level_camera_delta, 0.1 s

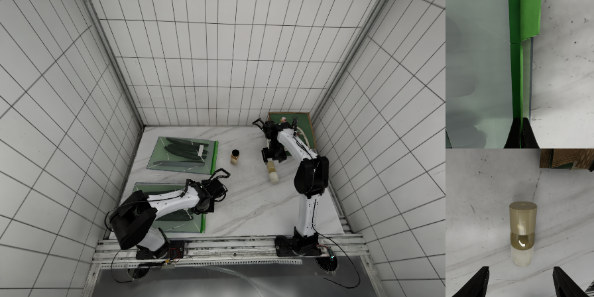R 291 800 532, 15 99 -2, 99 -15 7, 67. L -62 879 305, -1 99 14, 100 1 -1, 2. Camera 909, 3 79 61, 100 -3 0

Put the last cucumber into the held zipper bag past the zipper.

R500500500500500500501 L492513490495500503498
